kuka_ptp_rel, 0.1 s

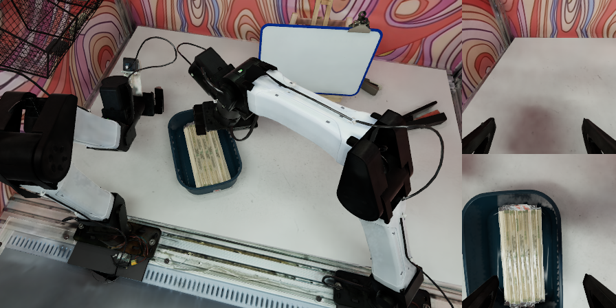R joints 58 125 114 -59 7 33, 287 115 126, 30 23 -93, 42 -90 -9, 91. L joints 7 86 22 42 -4 4, 380 369 93, 90 20 -39, 19 -98 -8, 91. Camera -126 -4 716, 49 12 -86, 22 -98 0

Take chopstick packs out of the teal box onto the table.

R: PTP_REL {A1 0.31, A2 1.85, A3 3.21, A4 -1.99, A5 -0.60, A6 0.13}
